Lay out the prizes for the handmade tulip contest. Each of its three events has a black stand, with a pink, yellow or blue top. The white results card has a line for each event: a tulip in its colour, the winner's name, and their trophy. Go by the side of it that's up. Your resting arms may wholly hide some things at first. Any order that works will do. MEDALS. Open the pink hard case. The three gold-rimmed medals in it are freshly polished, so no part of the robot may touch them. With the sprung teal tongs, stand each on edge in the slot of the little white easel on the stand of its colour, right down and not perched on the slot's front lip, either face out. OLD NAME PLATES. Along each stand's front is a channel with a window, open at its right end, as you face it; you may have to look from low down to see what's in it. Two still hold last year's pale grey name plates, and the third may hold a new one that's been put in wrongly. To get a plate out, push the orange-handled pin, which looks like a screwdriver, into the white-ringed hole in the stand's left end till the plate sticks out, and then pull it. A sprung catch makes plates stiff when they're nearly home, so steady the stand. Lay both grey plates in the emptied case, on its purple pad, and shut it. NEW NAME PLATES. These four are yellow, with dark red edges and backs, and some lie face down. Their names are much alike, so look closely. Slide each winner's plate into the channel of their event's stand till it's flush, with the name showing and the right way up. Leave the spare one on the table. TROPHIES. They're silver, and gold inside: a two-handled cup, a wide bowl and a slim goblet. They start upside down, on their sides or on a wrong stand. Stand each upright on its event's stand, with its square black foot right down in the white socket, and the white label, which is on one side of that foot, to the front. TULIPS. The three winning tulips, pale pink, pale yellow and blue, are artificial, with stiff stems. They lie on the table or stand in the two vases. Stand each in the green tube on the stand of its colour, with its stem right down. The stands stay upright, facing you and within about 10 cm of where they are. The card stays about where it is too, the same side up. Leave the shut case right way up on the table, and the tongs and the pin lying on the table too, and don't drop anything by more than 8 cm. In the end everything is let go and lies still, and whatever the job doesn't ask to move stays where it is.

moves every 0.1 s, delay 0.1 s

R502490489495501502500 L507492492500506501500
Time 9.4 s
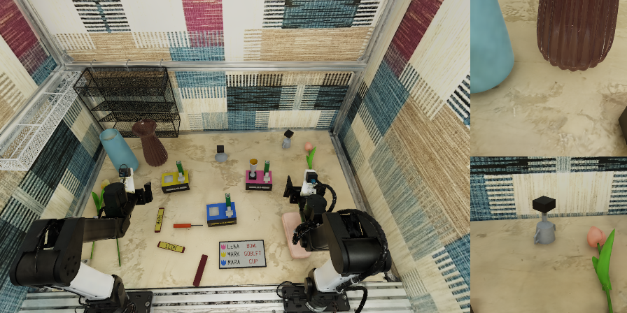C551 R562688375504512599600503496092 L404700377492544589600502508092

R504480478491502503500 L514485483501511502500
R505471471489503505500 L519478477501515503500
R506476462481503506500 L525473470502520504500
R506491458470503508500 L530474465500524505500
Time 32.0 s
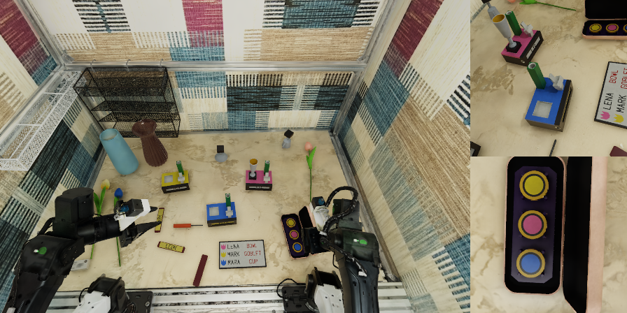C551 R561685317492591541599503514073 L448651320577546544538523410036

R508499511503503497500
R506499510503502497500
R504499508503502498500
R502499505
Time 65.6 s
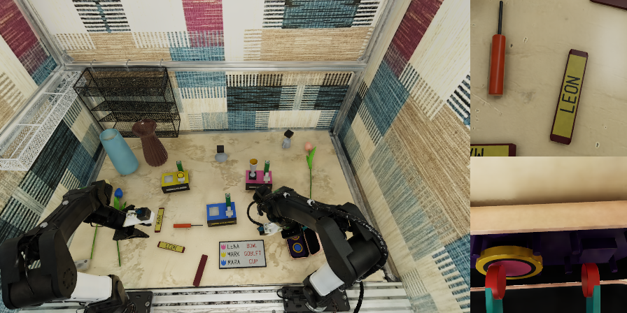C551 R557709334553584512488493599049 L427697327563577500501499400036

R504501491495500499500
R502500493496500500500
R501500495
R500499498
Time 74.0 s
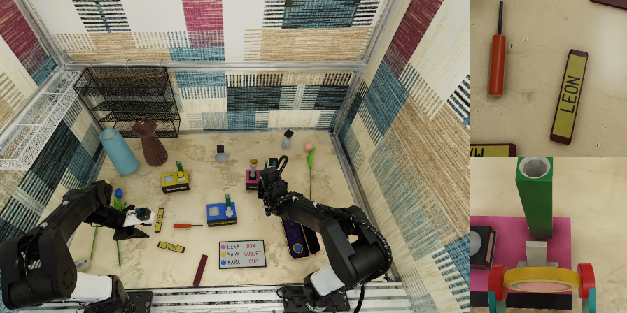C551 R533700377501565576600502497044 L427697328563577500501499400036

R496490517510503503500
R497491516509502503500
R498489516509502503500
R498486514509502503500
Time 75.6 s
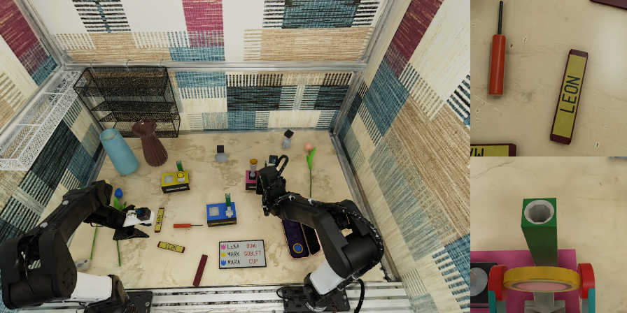C551 R532698382501558582600506494044 L427697328563577500501499400036

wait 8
R501505499498500499500
R501509499
R501513499497500498500
R500515498496500498500
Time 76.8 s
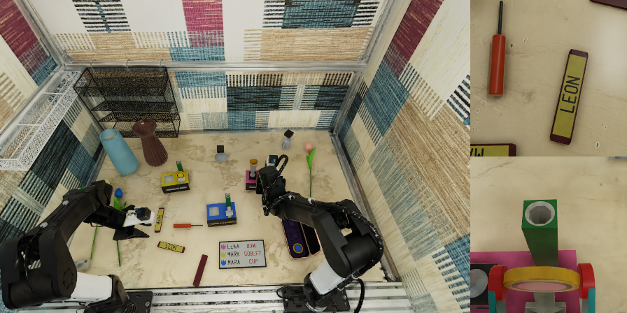C551 R532699382501558581600506494044 L427697328563577500501499400036

R500513498497500498500
R501513498497500498500
R501515497496500498500
R501518496495499498500
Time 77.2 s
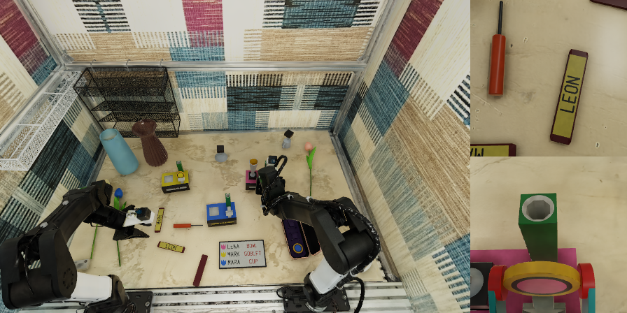C551 R532700383502558581600505494044 L427697328563577500501499400036

R502521494494499497500
R502520493493499497500
R501520492493499497500
R502520491493499497500
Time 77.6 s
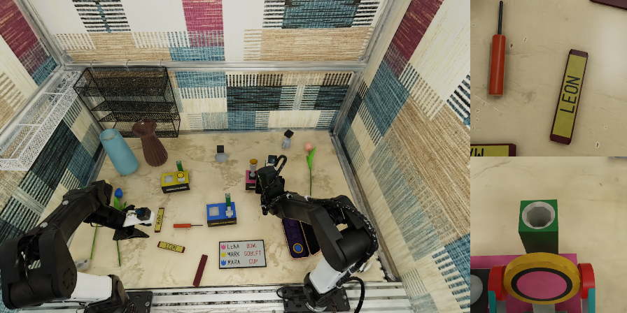C551 R532700384503557582600505493044 L427697328563577500501499400036

R502520490493498497500
R502520490493499497500
R502520490493498497500
R502519490493498497500
R502518490492498497500
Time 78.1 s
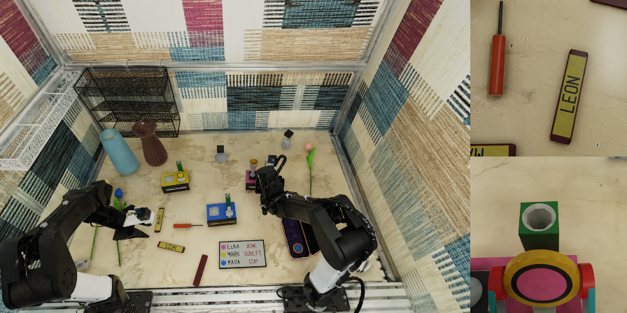C551 R532700384503557582600505493044 L427697328563577500501499400036

R502518489493499498500
R502516490493499498500
R502513491494499498500
R503512492495499498500
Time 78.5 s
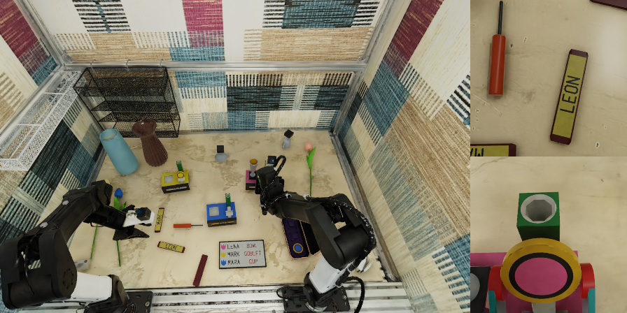C551 R532702383503559581600504493044 L427697328563577500501499400036

R502508494497499499500
R498489506504500502500
R496480513508501503500
R500500500500500500500
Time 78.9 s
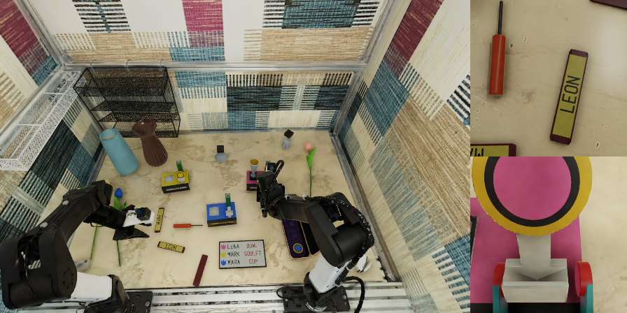C551 R533710378504568573600500495043 L427697328563577500501499400036

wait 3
R498497499500500500506
R496494498500500500506
R495491495
R494486493
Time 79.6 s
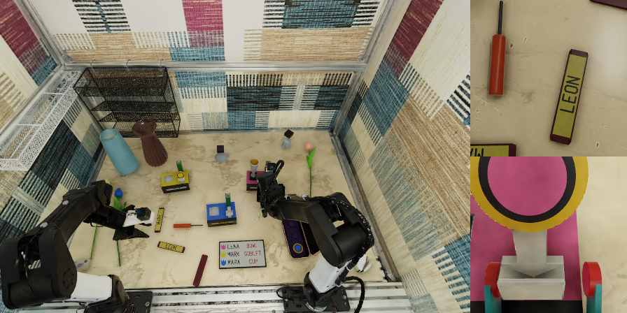C551 R534710377505569573600499495049 L427697328563577500501499400036

R496481495498500501500
R498475499496501502500
R497471506490502504500
R496468511485502505500
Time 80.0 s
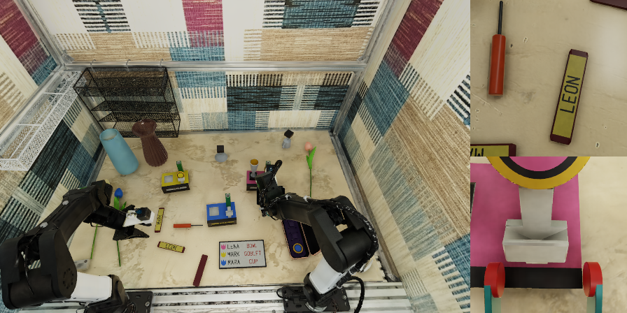C551 R533709374506574567600496496049 L427697328563577500501499400036

R497471510480502505500
R501480504475502504500
R502493496470500502500
R503497491467500501500
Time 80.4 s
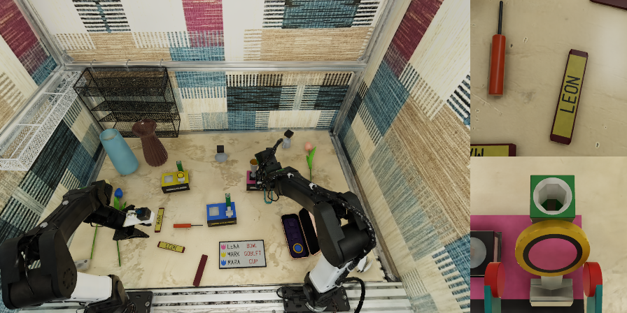C551 R532698380503584554600500495049 L427697328563577500501499400036

R502494491468500502500
R502490491468500502500
R502493488477499502500
R502497486485499501500
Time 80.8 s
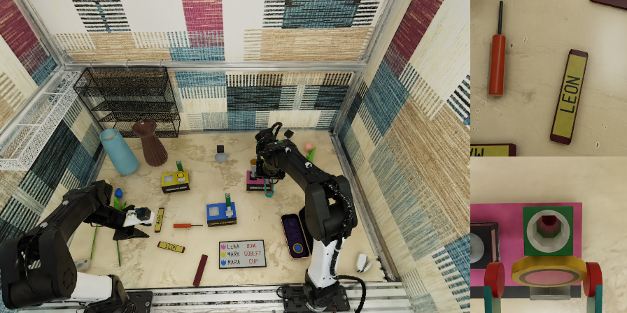C551 R532695382501596528600500494049 L427697328563577500501499400036

R502501484491499500500
R500499493496499501500
R498497500
R498496503
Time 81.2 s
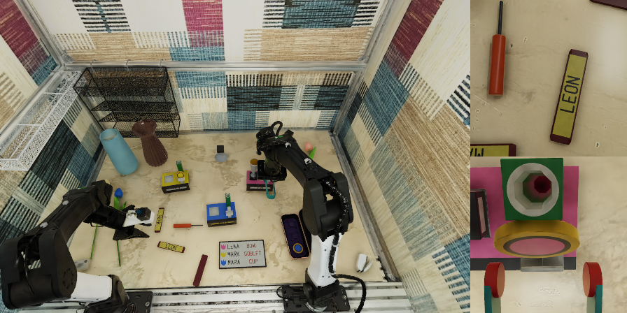C551 R533696377501599516600500494049 L427697328563577500501499400036

R498496504
R499496505
R499497504
R500499503
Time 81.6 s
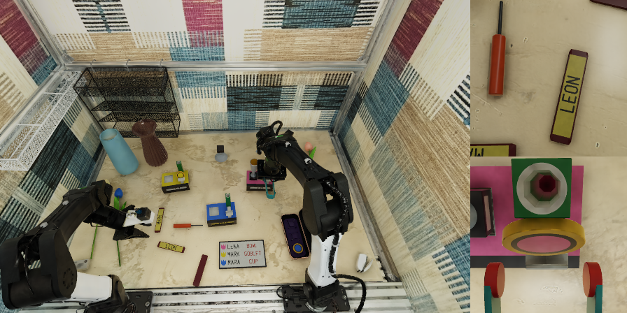C551 R532695378500599517600501495049 L427697328563577500501499400036

R500500502
R500500502
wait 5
R500500504
R501500506501500500500
R502500508
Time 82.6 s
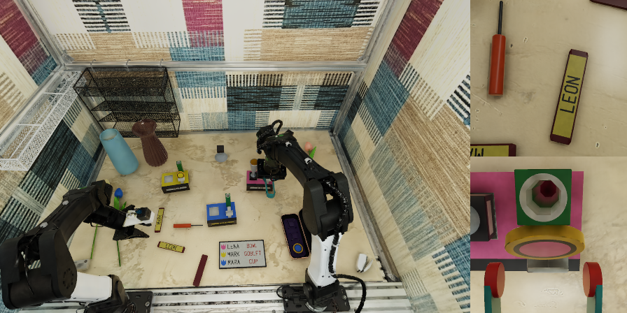C551 R532695379500598518600501495049 L427697328563577500501499400036

R502501508502499500500
R502501509
R501501508502499500500
R500501506
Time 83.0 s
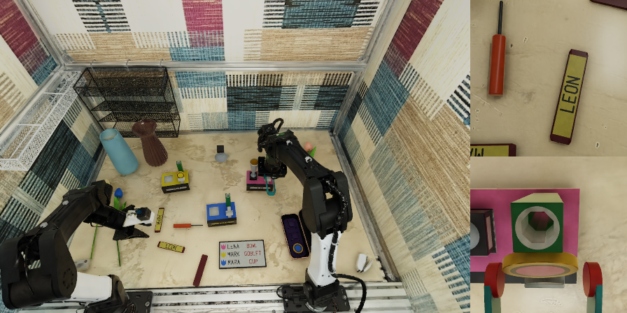C551 R533695381500598519600501495049 L427697328563577500501499400036

R500501503
hold
hold
R500500501500500499492
R500500501500500499492
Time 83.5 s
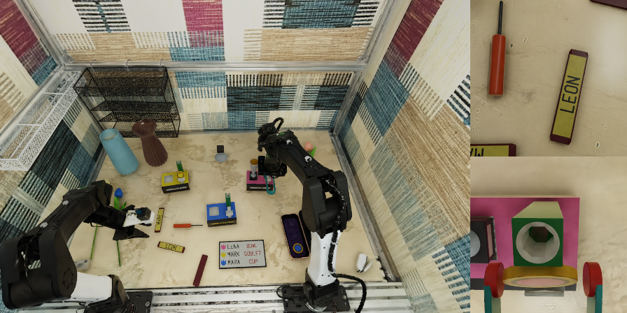C551 R533695382499598520600502495047 L427697328563577500501499400036

R500501500500500499495
R501501499
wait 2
R500497497
R500493496
R500489491
R501486488501500499500
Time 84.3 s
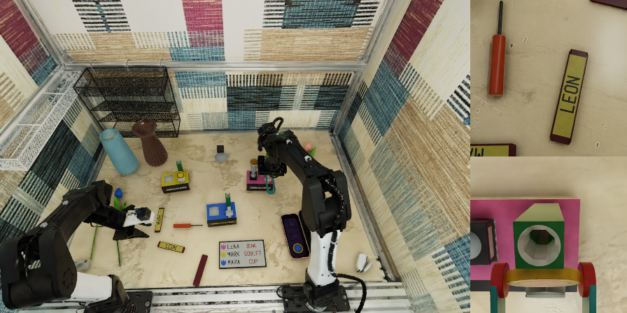C551 R533695383500598520600501495044 L427697328563577500501499400036

R501489489510501499500
R501492490518501500500
R500494492525502501500
R499497499528503501500
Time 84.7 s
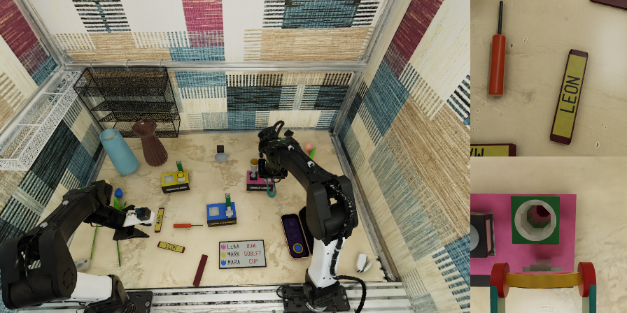C551 R534695379501596528600500496044 L427697328563577500501499400036

R497496510532503502500
R495492517536503503500
R494487519538503504500
R494484520539503504500
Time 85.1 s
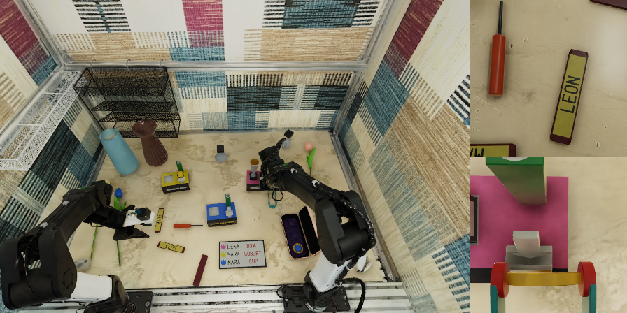C551 R535701375503588547600499496044 L427697328563577500501499400036

R494479521531503504500
R494476521523503504500
R495473519517502504500
R496477513513501504500
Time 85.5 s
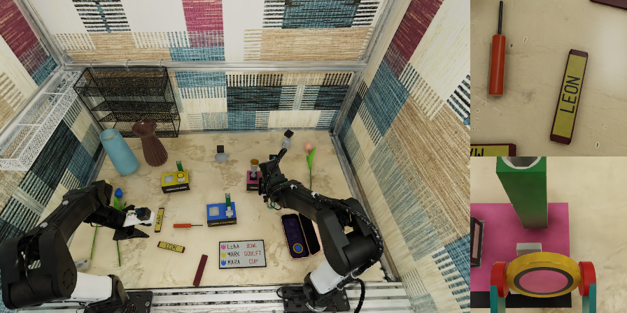C551 R534701378503576565600501494044 L427697328563577500501499400036

R497483507509501503500
R498486504507501502500
R499489502505501502500
R499493500503500501500
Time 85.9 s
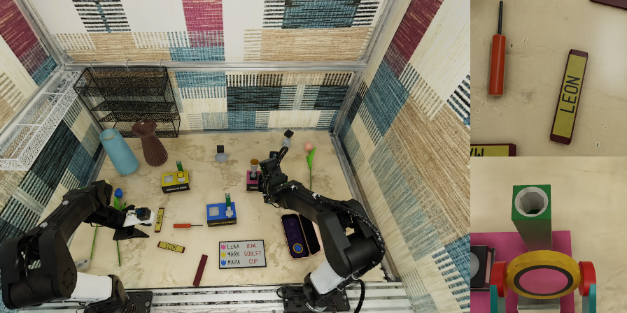C551 R534698380502571571600503494044 L427697328563577500501499400036

R499498499
hold
R499502499
hold
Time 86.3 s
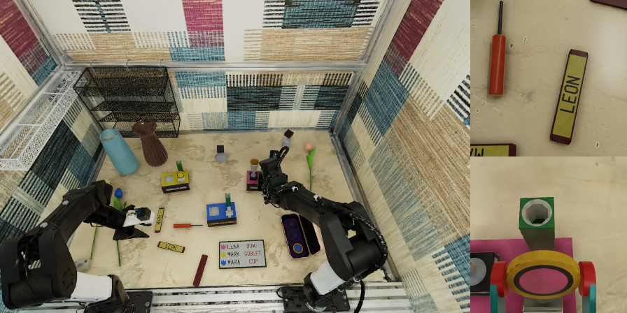C551 R534696380502569572600504494044 L427697328563577500501499400036

R500502499
R501502499
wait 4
R498504500
R497507501
R498508504
R499508508
R499508510
R500506510
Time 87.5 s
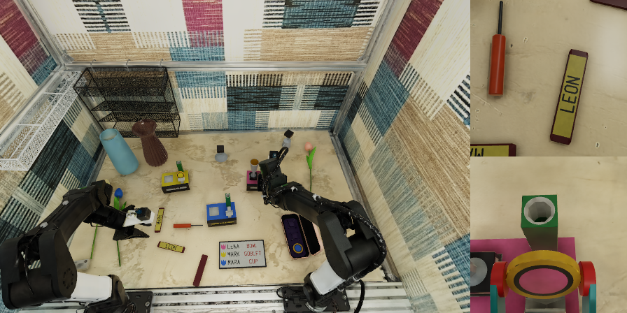C551 R533698381502570572600504494044 L427697328563577500501499400036

R499502511
R498499513
R498497515
R498497516
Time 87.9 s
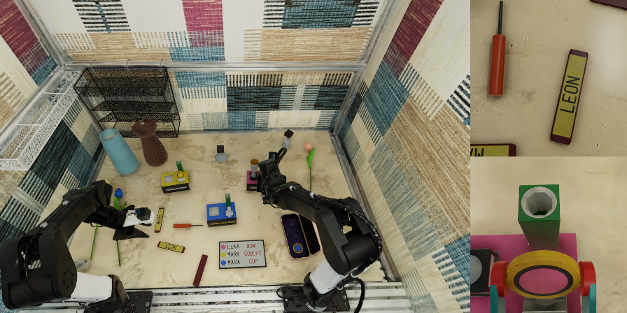C551 R533699381502570571600503494044 L427697328563577500501499400036

R499497515
R499498515
R498498513
R498498511
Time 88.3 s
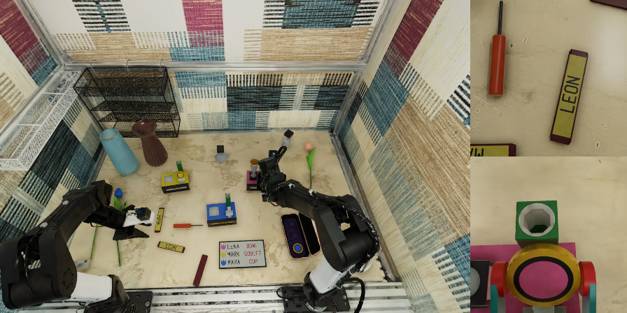C551 R533699383503570571600503493044 L427697328563577500501499400036

R498498510
R498498509
R497495507
R496492505
R497490502
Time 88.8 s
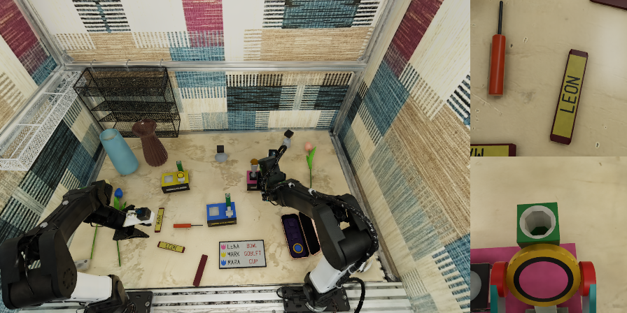C551 R533699384503570572600503493044 L427697328563577500501499400036

R497489498
R498490494
R498490492
R499491491
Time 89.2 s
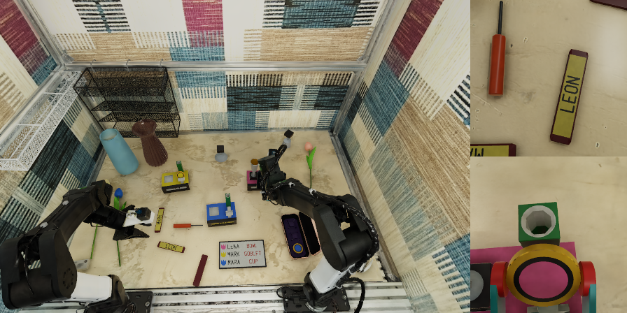C551 R533698384503570572600503493044 L427697328563577500501499400036

R499495488
R499500486
R500502484
R501502487
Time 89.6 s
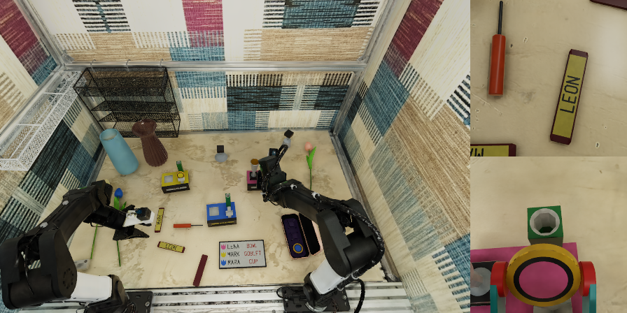C551 R532696382501568573600504494044 L427697328563577500501499400036

R502501490
R502501493
R502501493
R502501493
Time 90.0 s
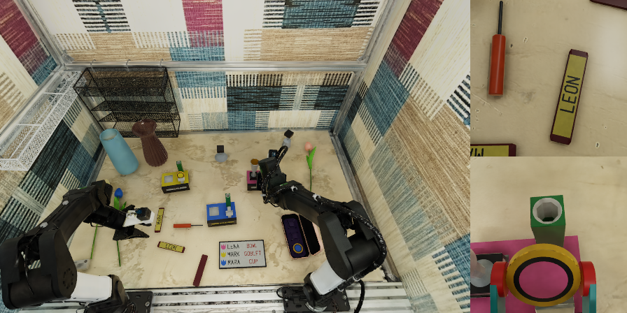C551 R532696381501569573600505494044 L427697328563577500501499400036

R502501494
R501501497
hold
hold
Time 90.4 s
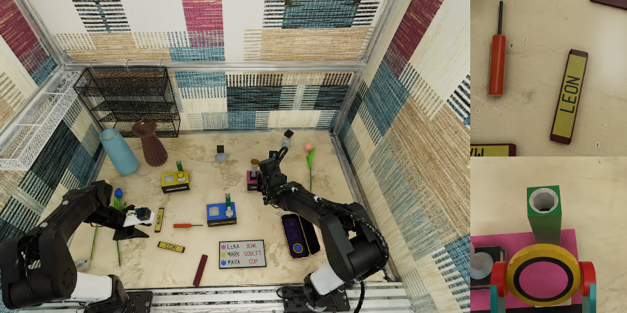C551 R533696380502569572600504494044 L427697328563577500501499400036

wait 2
R502504501
R503507501
R502507505
R501503511
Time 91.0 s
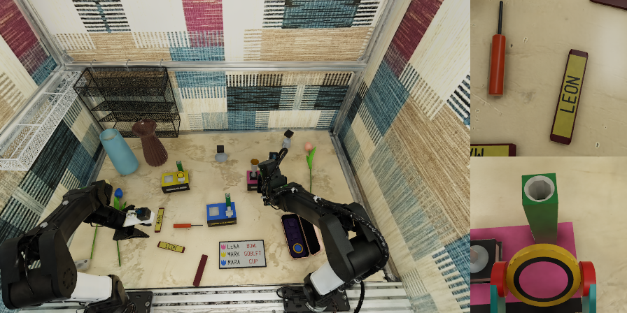C551 R533697378502570571600503494044 L427697328563577500501499400036

R499501515
R498501517
R498499519
R497495520503499501500
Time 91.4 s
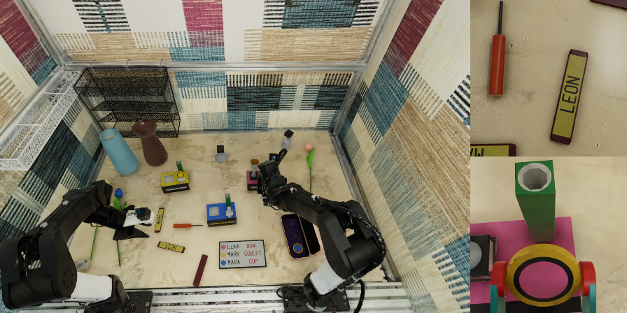C551 R533699379503571570600502493044 L427697328563577500501499400036

R497494519503499502500
R497495518503499502500
R497496518503499502500
R497497518502499502500
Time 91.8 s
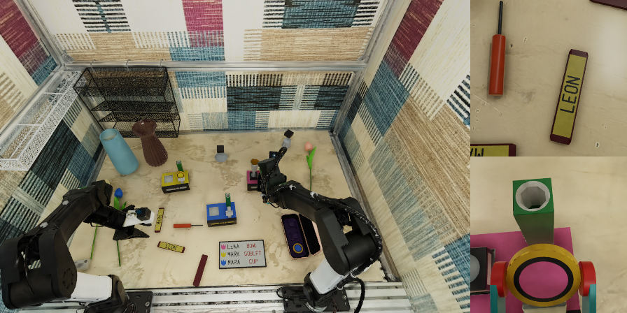C551 R534699381504571570600502492044 L427697328563577500501499400036

R496497518502498501500
R496497518502498502500
R496497515502498502500
R497497513502498502500
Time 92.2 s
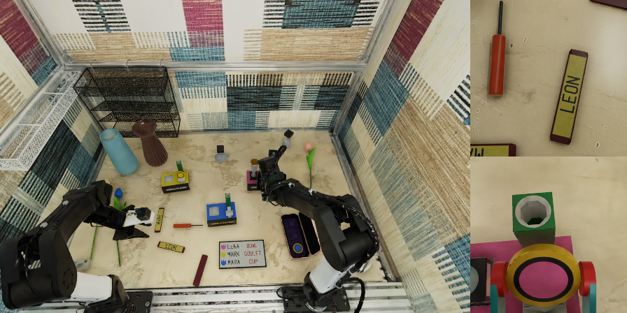C551 R534699383504571570600502492044 L427697328563577500501499400036

R496496513502498502500
R496496512502498502500
R496493510502498502500
R496491506502498501500
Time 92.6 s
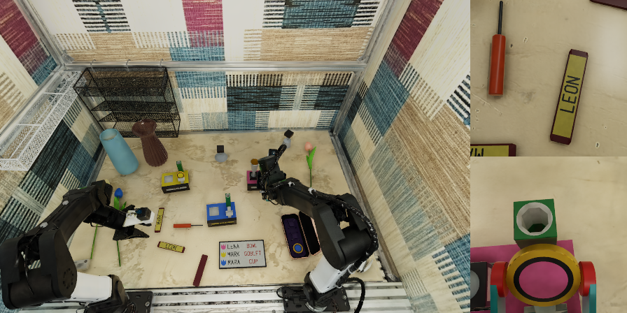C551 R533699384503571571600503493044 L427697328563577500501499400036

R496489501
R497487498
R498488495
R499488492
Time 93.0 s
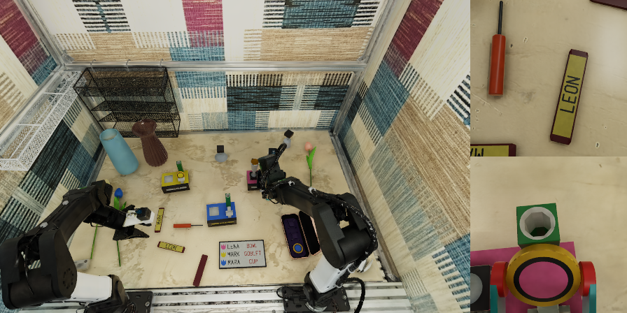C551 R533698385503571571600503493044 L427697328563577500501499400036

R499489490
R499494487
R500499484
R501503482
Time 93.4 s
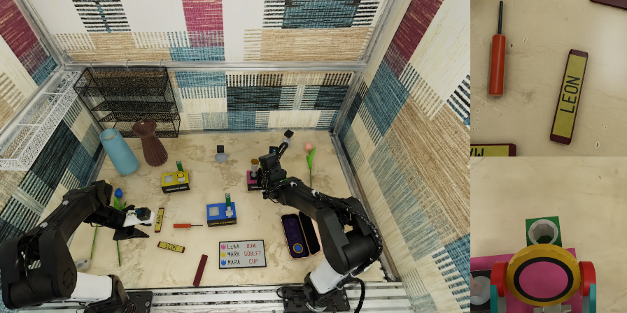C551 R533695384501568573600504494044 L427697328563577500501499400036

R502503486
R502501489
R502501492
R502501492
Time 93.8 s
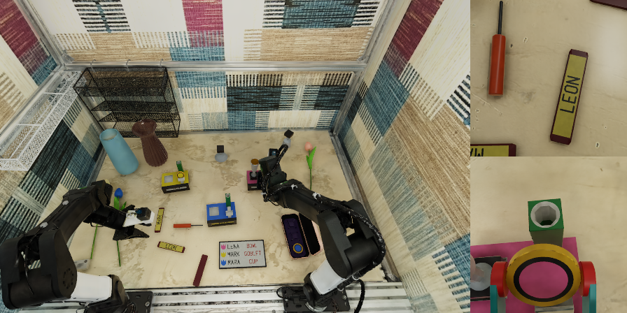C551 R533695382501569572600504495044 L427697328563577500501499400036

R502501492
R502501492
R502501493
R502500496
R501501498
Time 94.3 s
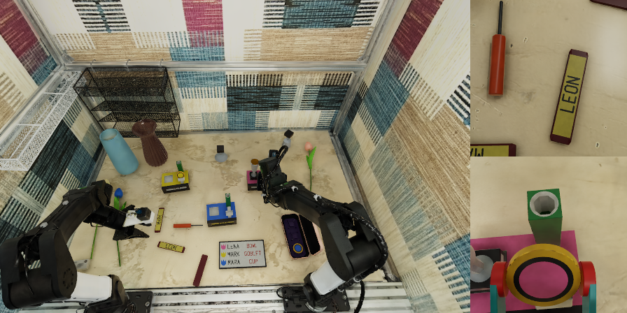C551 R533695380501569572600504494044 L427697328563577500501499400036

hold
hold
hold
hold
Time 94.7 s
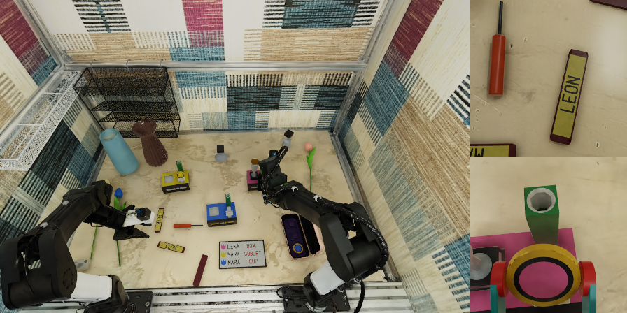C551 R533696380502570572600503494044 L427697328563577500501499400036

R502504500
R503507501
R502506505
R501502511
R499500515
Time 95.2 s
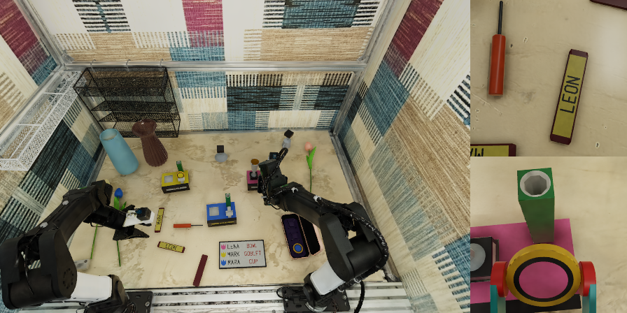C551 R534697379503571571600503494044 L427697328563577500501499400036

R498501517
R498500518
R497497519
R497495519503499502500
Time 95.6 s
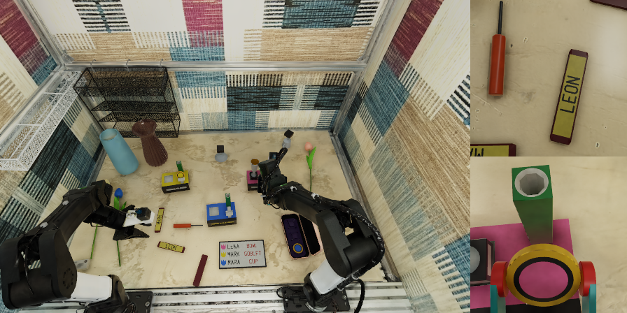C551 R534699380503571570600502493044 L427697328563577500501499400036

R497495518503499502500
R497496518502499501500
R496497517
R496497518
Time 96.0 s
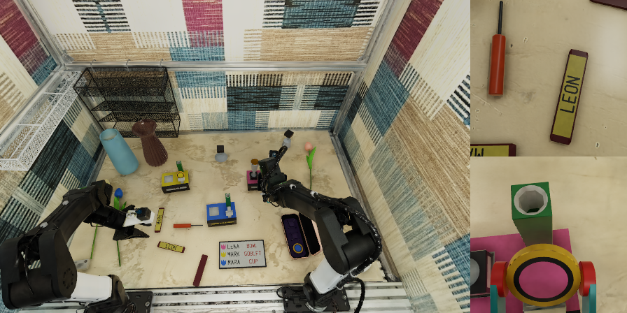C551 R534698382504571571600502493044 L427697328563577500501499400036

R498499516
R498499514
R498499513
R497498512502498502500
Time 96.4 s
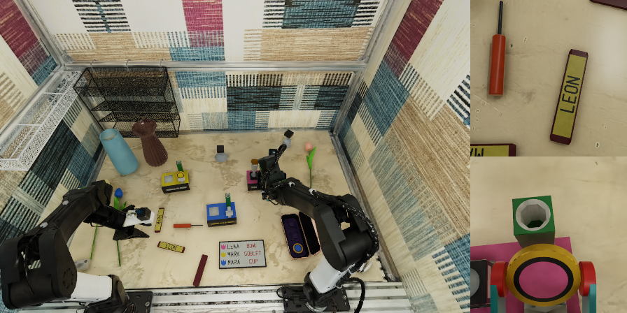C551 R534699384504571571600502492044 L427697328563577500501499400036

R497497512502498502500
R497494510502498502500
R496491507502498502500
R496489504
R496488501
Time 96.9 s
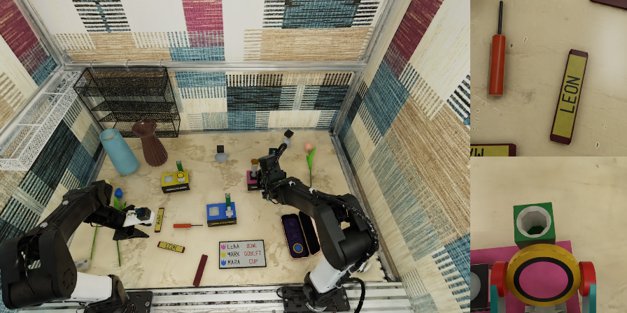C551 R534698384503571571600502493044 L427697328563577500501499400036

R497488497
R498488495
R499490493
R499495491
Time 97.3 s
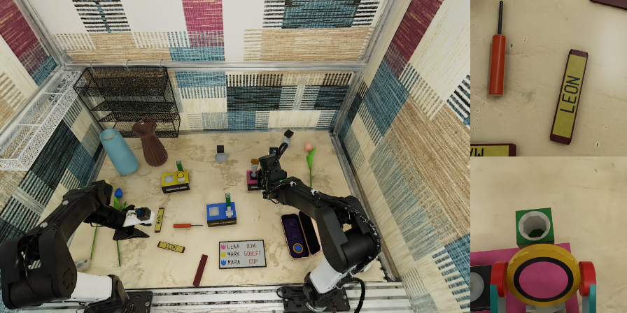C551 R534696384503569572600503493044 L427697328563577500501499400036

R499500488
R499502486
R499501489
R499500493
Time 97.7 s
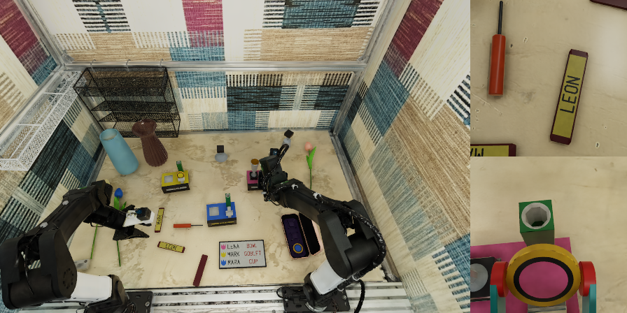C551 R534695381502569572600503494044 L427697328563577500501499400036

R499499496
R500500496
R500500496
R499500496
R499500497
R500500498
